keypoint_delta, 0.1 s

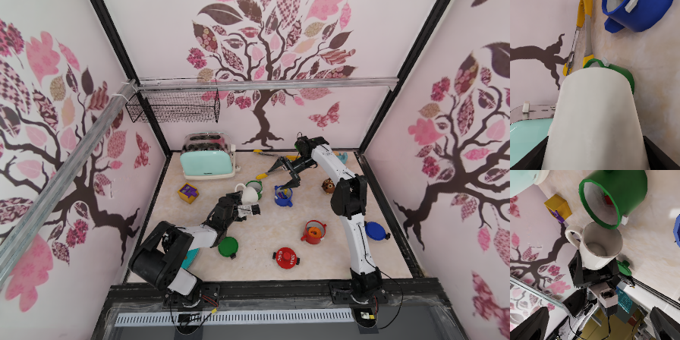R 88 708 547, -83 49 -27, 56 68 -48, 94. L -65 785 486, 37 42 83, 19 84 -51, 75. Camera 879, -1 76 65, 100 1 0

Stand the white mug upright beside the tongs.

R494498504498485505486486495 L534482519525415533529479477
